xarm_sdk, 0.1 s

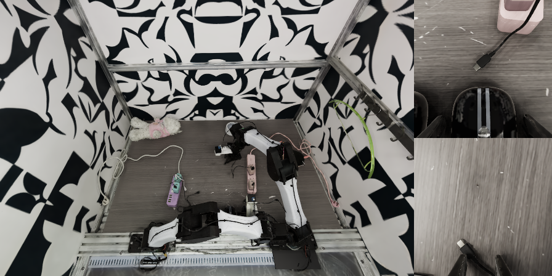R 418 -55 21, -7 41 -91, 99 16 -1, 28. L 112 -128 22, 61 0 -79, -1 -100 -1, 73. Camera -121 67 901, 62 -1 -78, -1 -100 0
right.set_servo_cartesian([418.1, -55.2, 21.4, -179.6, -24.6, 99.3])
right.set_gripper_position(246)
left.set_servo_cartesian([111.5, -127.6, 22.2, -179.4, -37.6, -0.9])
left.set_gripper_position(642)

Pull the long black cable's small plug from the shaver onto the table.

right.set_gripper_position(248)
left.set_servo_cartesian([111.5, -129.0, 24.1, -179.5, -37.6, -0.3])
left.set_gripper_position(645)
